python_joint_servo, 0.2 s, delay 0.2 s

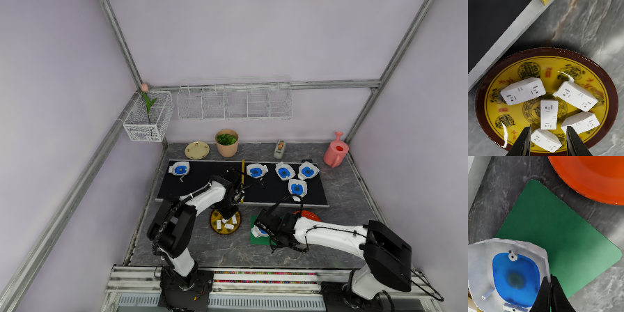R joints 63 99 60 -42 18 113, 196 -37 53, 35 0 -94, -74 -61 -28, 2. L joints -26 96 61 -54 0 16, 259 180 55, 1 -1 -100, -66 -75 0, 32. Camera -100 89 894, 64 8 -76, 9 -100 -3
right.servo_j([1.101, 1.722, 1.053, -0.737, 0.316, 1.973])
right.gripper.move(0.002)
left.servo_j([-0.446, 1.669, 1.064, -0.940, -0.007, 0.272])
left.gripper.move(0.032)

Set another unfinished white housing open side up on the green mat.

right.servo_j([1.102, 1.725, 1.054, -0.756, 0.354, 1.996])
right.gripper.move(0.000)
left.servo_j([-0.446, 1.671, 1.074, -0.975, -0.003, 0.267])
left.gripper.move(0.033)
